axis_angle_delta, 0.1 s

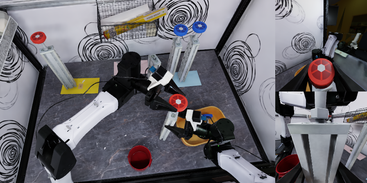R 252 -116 230, 32 95 3, 95 -32 2, 61. L 252 -116 384, -54 -84 0, -84 54 0, 58. Camera 15 4 865, 50 1 -87, -1 -100 -1

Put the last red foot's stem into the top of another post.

right position: -0.2 0.0 -0.5; rotation: -0.18 0.83 0.52 1.6; gripper: 3.9
left position: -0.3 0.0 0.1; rotation: -0.11 -0.13 -0.99 2.5; gripper: 3.9
